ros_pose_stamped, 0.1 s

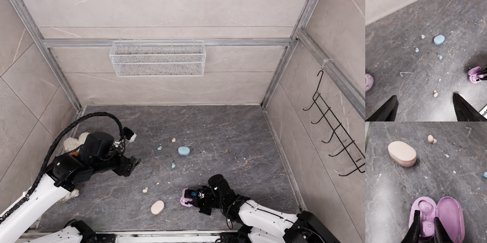R 154 -93 41, 24 74 -63, 97 -18 16, 19. L 243 135 255, 57 -40 -72, -58 -82 0, 75. Camera -122 -53 891, 64 -1 -77, -1 -100 0
right_pose: {position: {x: 0.1542, y: -0.0927, z: 0.0414}, orientation: {x: -0.672, y: -0.602, z: -0.373, w: 0.217}}
right_gripper: {position: 0.0189}
left_pose: {position: {x: 0.2434, y: 0.1346, z: 0.2549}, orientation: {x: 0.884, y: -0.282, z: 0.357, w: 0.111}}
left_gripper: {position: 0.0749}

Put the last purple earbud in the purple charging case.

right_pose: {position: {x: 0.1543, y: -0.0926, z: 0.0444}, orientation: {x: -0.672, y: -0.602, z: -0.373, w: 0.217}}
right_gripper: {position: 0.0339}
left_pose: {position: {x: 0.2433, y: 0.1345, z: 0.2550}, orientation: {x: 0.884, y: -0.282, z: 0.356, w: 0.111}}
left_gripper: {position: 0.0757}
